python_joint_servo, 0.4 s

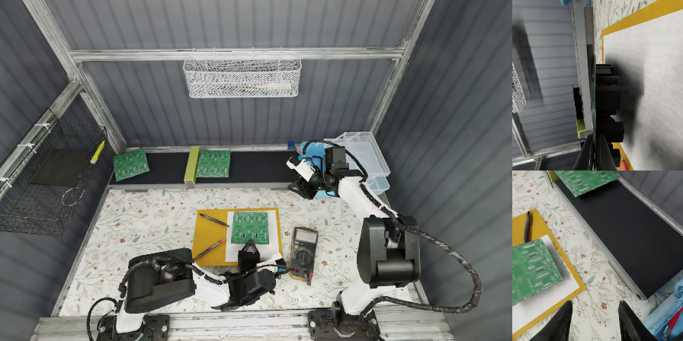R joints 0 95 69 -29 -37 -42, 407 -196 170, 44 62 -65, 81 -58 0, 41. L joints -78 118 47 31 -68 53, 235 -38 63, 97 -8 -24, -24 4 -97, 2. Camera -118 -56 891, 63 -1 -78, -3 -100 -1
right.servo_j([-0.001, 1.649, 1.196, -0.501, -0.653, -0.726])
right.gripper.move(0.041)
left.servo_j([-1.353, 2.055, 0.820, 0.544, -1.193, 0.930])
left.gripper.move(0.002)

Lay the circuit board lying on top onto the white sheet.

right.gripper.move(0.042)
left.servo_j([-1.360, 2.113, 0.812, 0.649, -1.253, 0.933])
left.gripper.move(0.000)
